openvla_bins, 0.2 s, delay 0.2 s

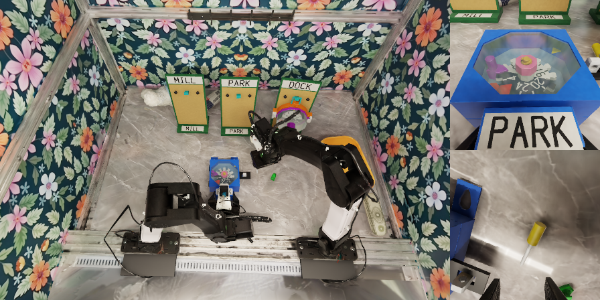R 137 53 1046, -15 37 92, 93 -27 26, 40. L -2 168 1010, 1 -62 79, 100 2 0, 66. Camera 990, 0 -51 -86

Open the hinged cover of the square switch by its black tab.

128 133 126 138 107 110 133 128 128 128 128 128 128 70
